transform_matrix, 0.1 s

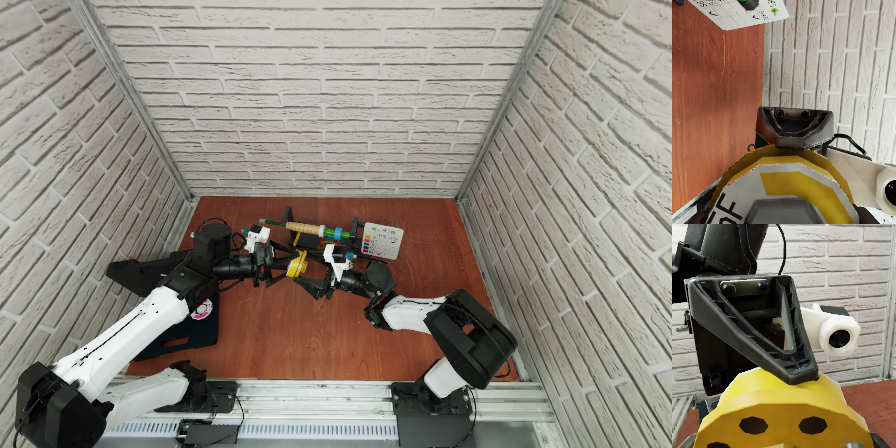R 245 25 271, 22 96 20, 98 -21 -4, 76. L 250 54 279, 27 -91 -31, 6 -30 95, 66. Camera -112 -58 881, 63 0 -78, 1 -100 0
right matrix: -0.003 0.977 0.215 0.245 -0.206 -0.211 0.956 0.025 0.979 -0.042 0.202 0.271; gripper: 0.076
left matrix: 0.960 0.064 0.274 0.250 0.280 -0.303 -0.911 0.054 0.025 0.951 -0.309 0.279; gripper: 0.066

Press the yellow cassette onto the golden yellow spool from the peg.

right matrix: -0.006 0.978 0.210 0.245 -0.208 -0.206 0.956 0.024 0.978 -0.038 0.204 0.272; gripper: 0.069
left matrix: 0.967 0.066 0.247 0.249 0.255 -0.301 -0.919 0.051 0.014 0.951 -0.308 0.278; gripper: 0.059
